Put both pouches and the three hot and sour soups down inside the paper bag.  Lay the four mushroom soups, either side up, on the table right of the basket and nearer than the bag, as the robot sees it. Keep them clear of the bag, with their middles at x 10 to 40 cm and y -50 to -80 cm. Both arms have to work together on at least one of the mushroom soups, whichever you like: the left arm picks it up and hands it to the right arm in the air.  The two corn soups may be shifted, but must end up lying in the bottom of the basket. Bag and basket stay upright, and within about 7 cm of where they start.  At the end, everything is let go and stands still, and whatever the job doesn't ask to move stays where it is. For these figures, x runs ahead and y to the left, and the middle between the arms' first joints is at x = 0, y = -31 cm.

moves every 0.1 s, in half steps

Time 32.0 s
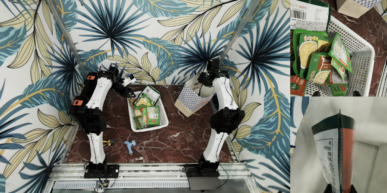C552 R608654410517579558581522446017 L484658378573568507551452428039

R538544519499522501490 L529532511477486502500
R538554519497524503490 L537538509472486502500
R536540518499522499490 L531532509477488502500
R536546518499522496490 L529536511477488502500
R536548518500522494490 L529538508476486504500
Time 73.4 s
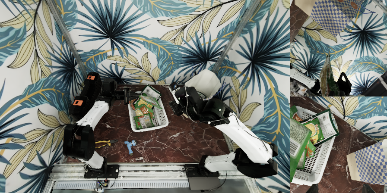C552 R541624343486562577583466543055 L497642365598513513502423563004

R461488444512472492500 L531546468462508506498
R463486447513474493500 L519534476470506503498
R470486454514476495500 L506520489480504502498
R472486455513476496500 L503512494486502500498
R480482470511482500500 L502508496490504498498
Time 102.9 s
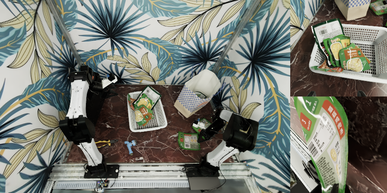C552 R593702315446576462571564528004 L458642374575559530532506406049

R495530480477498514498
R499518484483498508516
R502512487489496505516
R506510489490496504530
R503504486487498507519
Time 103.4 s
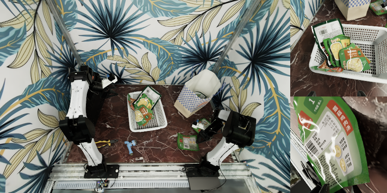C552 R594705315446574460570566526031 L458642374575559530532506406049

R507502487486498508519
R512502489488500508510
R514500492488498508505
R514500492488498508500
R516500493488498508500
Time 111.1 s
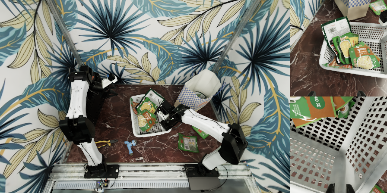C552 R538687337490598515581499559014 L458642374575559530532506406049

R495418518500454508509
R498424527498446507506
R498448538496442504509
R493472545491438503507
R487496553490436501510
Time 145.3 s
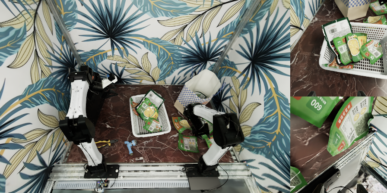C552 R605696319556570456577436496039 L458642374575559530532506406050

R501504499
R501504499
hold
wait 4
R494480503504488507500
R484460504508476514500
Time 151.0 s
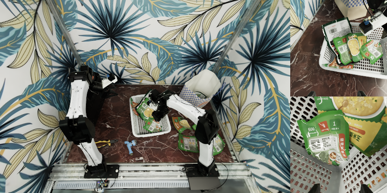C552 R527687350496600501572502570048 L458642374575559530532506406050

R487548507507512490500
R484570509509516489500
R483584511509516486500
R487578512509514492500
R493570515509510495500
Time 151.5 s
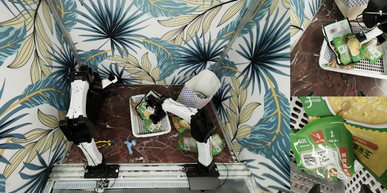C552 R525700350501600502576498565048 L458642374575559530532506406050

R497566514509508497500
R497562514509504497500
R498548513507504499500
R497530511506502497500
R497512511507502499500
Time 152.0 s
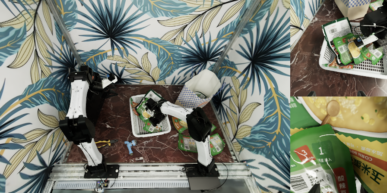C552 R525709351501600504577497564048 L458642374575559530532506406050

R491506503500500508500
R485502493492498518500
R479500484487496527500
R476494484486496529500
R475488485488494528500
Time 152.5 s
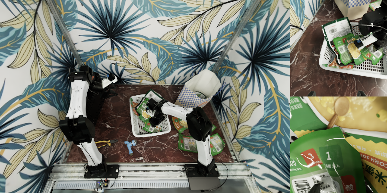C552 R523711350492600497576508564048 L458642374575559530532506406050

R473480487491494528500
R472476488492494529500
R473476487492494529500
R476474489495494527500
R480474494498496521500
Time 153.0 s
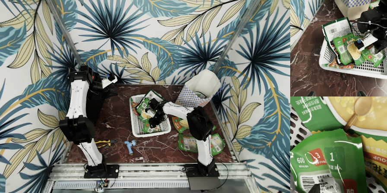C552 R520711347479597489573523565049 L458642374575559530532506406050

R486474497500496514500
R490474498501498510500
R493476501504498507500
R493476501504500507500
R496478501504500504500
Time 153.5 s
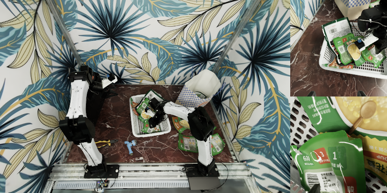C552 R518709347475596489571526565049 L458642374575559530532506406050

R497486500
hold
R501504499
R501504499
R501504499
R501504499
R501504499
R501504499
R501504499
R501504499
R501504499
R503504500
R503504500
R503504500
R501504499
R501504499
R501504499
R501504499
hold
R506504503500500500460
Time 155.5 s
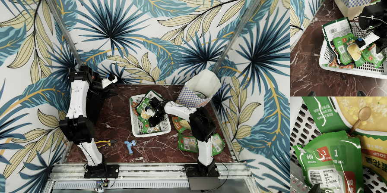C552 R518708347474596490571526565040 L458642374575559530532506406050

R510502507500500500460
R511498509500500500470
R511494512500500500484
R507464510501500499484
R503436509501500499484
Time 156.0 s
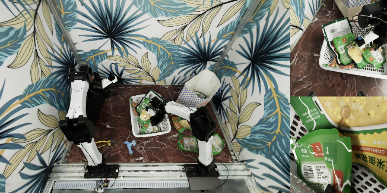C552 R519707348474596489572527564017 L458642374575559530532506406050

R500400511511504500490
R498374510521512502490
R504360507532520505490
R505350509542528507490
R504354510546530508490
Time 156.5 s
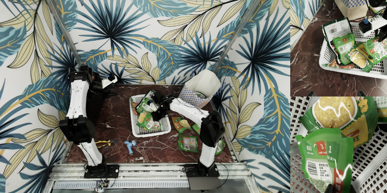C552 R520687349474596504577519561015 L458642374575559530532506406050

R508366512548534507490
R511378512547536506490
R514382515547538506490
R509414516535528505490
R507442516525520504490
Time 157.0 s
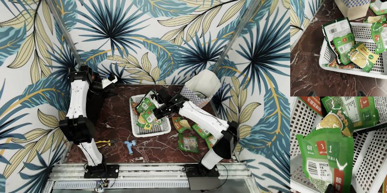C552 R522669348475592530586507550015 L458642374575559530532506406050

R502462517517512503490
R498470516513508505490
R494468511511504506490
R493468510513504507490
R493470510513502507490
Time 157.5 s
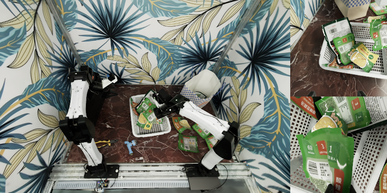C552 R523668349478592533588505547015 L458642374575559530532506406050

R491470508510500507490
R493476510507500507490
R494486508504500504490
R497496503
hold
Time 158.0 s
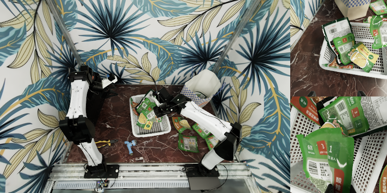C552 R522665350475590537588505547015 L458642374575559530532506406050

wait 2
R521482510504508499490 L505506490494492500500
R542462518507516499490 L510514482489484500500
R561444527510524496490 L515516475483476500500
R556452521507522496490 L513502482491478503500
R562456519507522493490 L512498486493476504500
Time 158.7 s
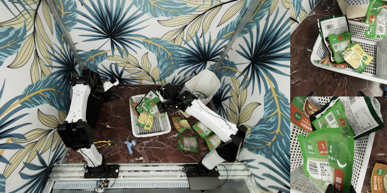C552 R528656355477586545592504539015 L460645370574561530541497409050

R567462516505524490490 L510508488490472504500
R577458521505528490490 L513518482486468502500
R565466516503522492490 L510512490491474503500
R565464513506522492490 L507510493493472504500
R568464513505524490490 L507512493493470504500
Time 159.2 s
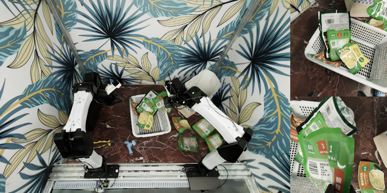C552 R538647359486584552596500526015 L463649365568564535553488416050

R577456518506528492490 L512522483489468503500
R565466516504524493490 L507512490493474501500
R566470515505524490490 L507510493494472503500
R569468512505526490490 L509514495494468503500
R579458519507530490490 L513524485490466501500
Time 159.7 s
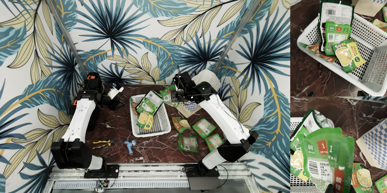C552 R549636363495580560599498511015 L467654359563568537565480427050

R565472516503524492490 L507514493496470501500
R566478515502524490490 L506512497497468503500
R567480516500526489490 L507516496496466501500
R579474522503532489490 L512524489493464501500
R560488520500526489490 L504514496497470500500
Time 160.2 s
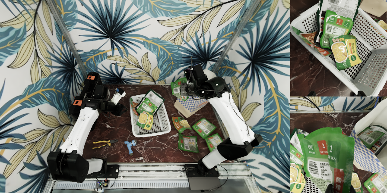C552 R562625366506574567600497495015 L471660353557572540575474440050

R560494520499526487490 L503514500499468501500
R564496524499528487490 L504520499497464500500
R577484532500532489490 L510528490494462500500
R585482532503536489490 L509530489494458500496
R587484534503536489490 L504530493496454498500
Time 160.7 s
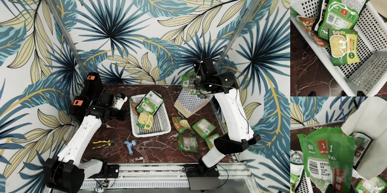C552 R574617370519569570597496477015 L474667347549576543584470455048

R584494531500534489490 L502532496496454498500
R587502536500536489490 L499536501497452497500
R588510541497538489490 L501536507497452497500
R582514540497536489490 L500534511500454497500
R577532546495538491490 L501536521499450496500
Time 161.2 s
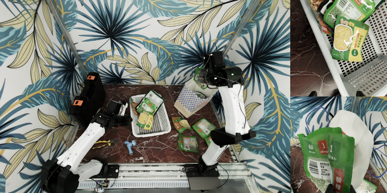C552 R591612377537563568589496455014 L476677342540580545592467478047

R574550549492542491490 L502538528500448494500
R562552543490538493490 L502532531502452496500
R551568545487536493490 L504536543503454497500
R544582544486536494490 L506540553503454497500
R543588542486538494490 L507544557503454497500
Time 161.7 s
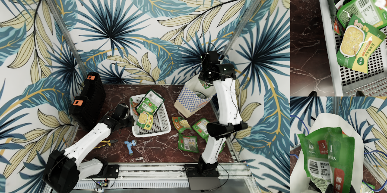C552 R600620384551564558578493438014 L479687344530583547594465502047

R540602542483536497490 L504538554506464497500
R534612542483534500490 L504528551509474497500
R533616538483532502490 L504520548513484499500
R526588530487526501490 L503512538513490499500
R525590529486522508490 L503516535511492500500
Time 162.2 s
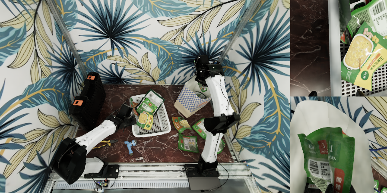C552 R604635391558569544567491426014 L481693350526583549593464512047

R525596526483520516490 L502520537511492500500
R526602522482518522490 L505526540510492502500
R519614518478512532490 L501518533508494503460
R508622514473508539490 L496506525510494502460
R498610513476504533490 L494494522511494503474
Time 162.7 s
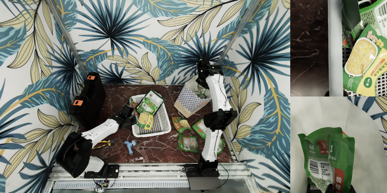C552 R609648394550579535561496421014 L482698352526583549592464513011

R490620512474502536490 L495492521513496502490
R483622505472500540490 L497492520513496502491
R486608505475500535490 L495492521513496502491
R484620501471500536490 L497492520511496503491
R480624497469498535490 L495492518511496503491
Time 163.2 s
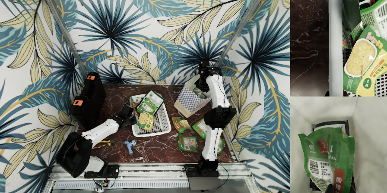C552 R607661396534590527561501421014 L482698353526583550592463513010

R479612495472498532490 L495492515508496503491
R480604491474498528490 L494494517508496503491
R482592492477498525490 L493494515508496503491
R483588488477498522490 L494494514507496504491
R489574491480500516490 L497492511506498503491
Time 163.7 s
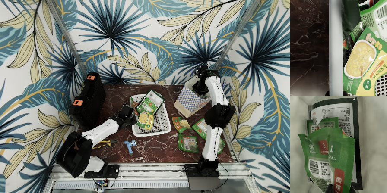C552 R604672395520596520561504421014 L482698353526582551592463513010

R492572488480500514490 L495492510506498503491
R493570487480500511490 L494494508504498504491
R495570483479500509490 L496494507
R495566483479500509490 L497494506
R495564483480500511490 L497494506
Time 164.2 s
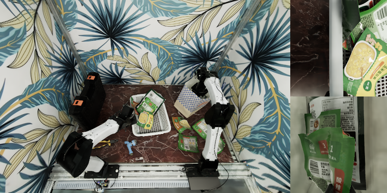C552 R602676395516597518562505421014 L482698354525581552592464513010

R496566482480500511490 L497494506
R498568480477500511490 L498496504
R498558483480500508529 L498496504
R499550484481500507529 L499496501
R500546483483500505523
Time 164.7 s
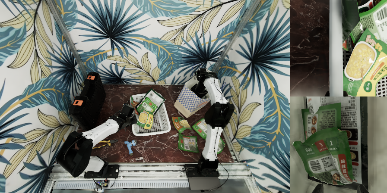C552 R602679395513598516561505421041 L482697355524581553593465512010

R500546483483500505500
R500546483482500504500
R502546482482500504500
R502544482483500502500
R502530484487500504500
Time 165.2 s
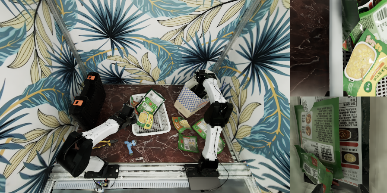C552 R602684394512599512561502421041 L482697355523581554593465512010

R499514487493500501500
R499500496
R499498496
R499496499
R499496499
R499496499
R500496500
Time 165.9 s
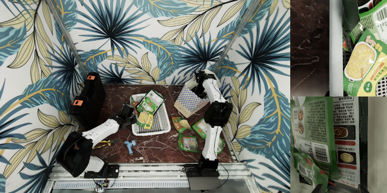C552 R602686393511599509561500421041 L482697355523581554593465512010

R500494500
R500494500
R501494501
R501494501
R501494501
R501494501
R501494501
R501494501
R500494500
R501494501
R501494501
R501496501
R501496501
R500496500
R500496500
R501496501
R498450510511494500500
R497406517521488499500
R494366522533482497500
R490352518537478493500
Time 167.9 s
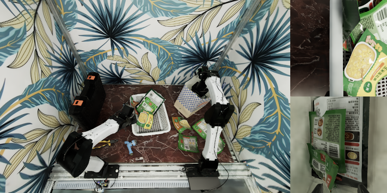C552 R602672397512597522565509424041 L482697355523581553593465513010

R481358507534474487500
R473368506533472483500
R453384500529468478500
R439394497529468475500
R418408486526466478500
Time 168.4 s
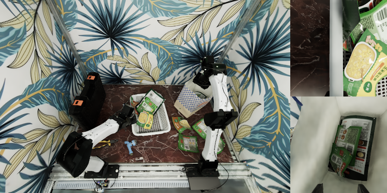C552 R594646396515588545579516441041 L482697355523581553593465513010

R404410480526466481500
R404434486523470486500
R408460496519474491500
R414480505513476493500
R443494515510486496500
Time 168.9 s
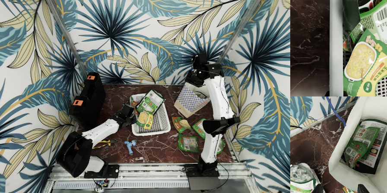C552 R575634390511581557591516460041 L482697355523581553593465513010

R439498522511486497500
R431502526513486496500
R413504527516482496500
R429500523514484498500
R431500529516486499500
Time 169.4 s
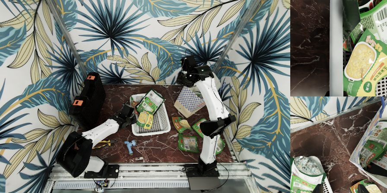C552 R562636391507579560595514471041 L482697355523581553593465513010

R430500536517488500500
R417506540517486500500
R428512535513488499500
R425526540510488499491
R421538547509488497490
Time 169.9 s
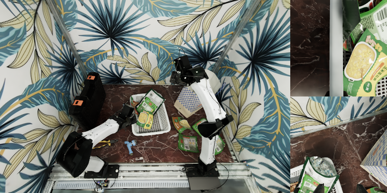C552 R551633393501574567597516481036 L482697355523581553593465513010

R402548551507484496494
R418544544506488497500
R418536544510486499489
R420526543513486499489
R404524547516482499494
